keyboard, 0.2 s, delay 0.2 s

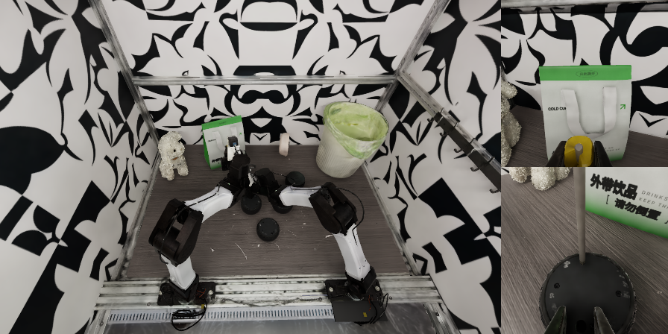R -24 842 572, -70 50 51, 59 1 81, 23. L -72 634 607, -29 6 95, 96 2 29, 22. Camera 898, 2 78 63, 100 -2 0

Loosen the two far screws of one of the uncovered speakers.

R> x1 L> d4 r7 w1 i1 q2 l1 x22
